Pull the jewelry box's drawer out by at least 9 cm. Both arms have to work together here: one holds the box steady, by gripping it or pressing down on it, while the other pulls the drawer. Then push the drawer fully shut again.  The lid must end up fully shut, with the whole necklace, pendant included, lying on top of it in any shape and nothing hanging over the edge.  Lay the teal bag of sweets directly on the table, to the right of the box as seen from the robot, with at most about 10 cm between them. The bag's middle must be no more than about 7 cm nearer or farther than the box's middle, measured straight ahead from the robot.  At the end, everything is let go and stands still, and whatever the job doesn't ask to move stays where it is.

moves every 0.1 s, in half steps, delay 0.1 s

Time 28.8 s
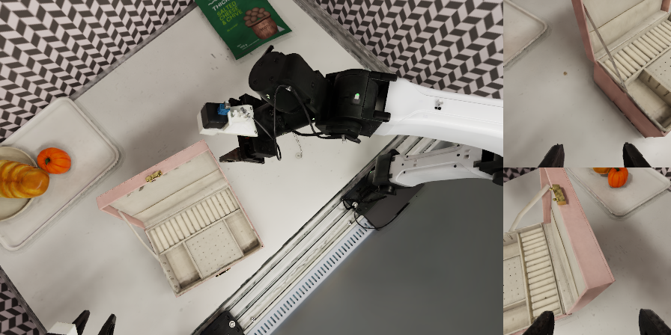C579 R491629285423562485482501598060 L436643206509563577599501487043

hold
R488510495499498498530
R476518490497498499530
R463526486498496501515
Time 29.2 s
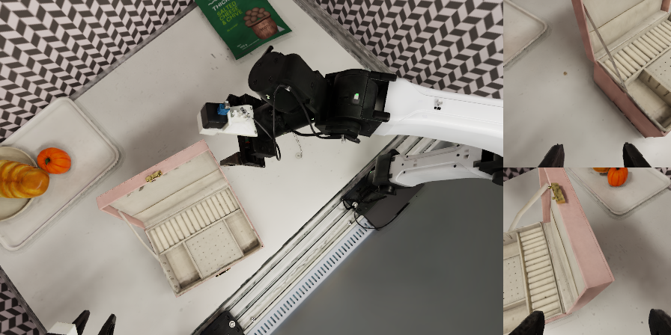C579 R490630285424563485482502598089 L436643206509563577599501487043

R456524485499496503500
R451520486500496504500
R451518486501496506500
R449514486499496507500
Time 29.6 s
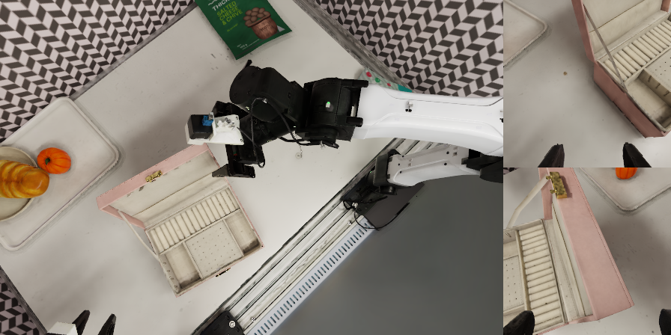C579 R484637282427566482479504598089 L436643206509563577599501487043

R448510487500496509500
R471494475510490518500
R495480462520486524500
R505476468519488522500
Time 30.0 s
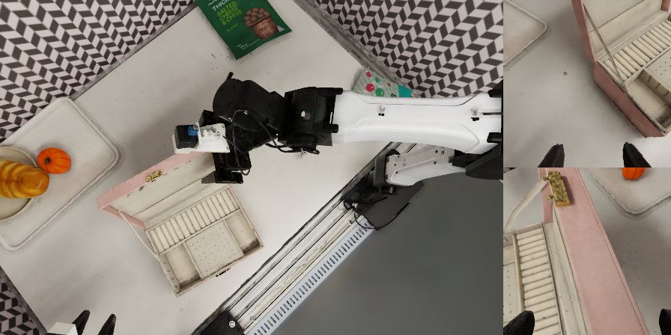C579 R480639277425564480474500597089 L436643206509563577599501487043

R515476469523488522500
R514476476524488523500
R518482470525486521500
R512484475518488517500
